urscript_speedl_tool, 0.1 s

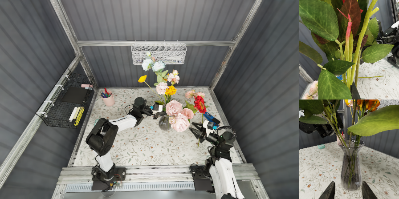R 260 683 342, -80 -1 60, 60 1 80, 38. L 115 617 402, 99 -5 -16, -12 41 -91, 4. Camera 894, 0 78 63, 100 0 0

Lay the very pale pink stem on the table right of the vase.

speedl(in_tool([0.000, 0.000, 0.000, 0.00, 0.00, 0.00]), a=5) # right
rq_move(147) # right
speedl(in_tool([-0.006, -0.003, 0.000, 0.00, 0.00, 0.00]), a=5) # left
rq_move(255) # left
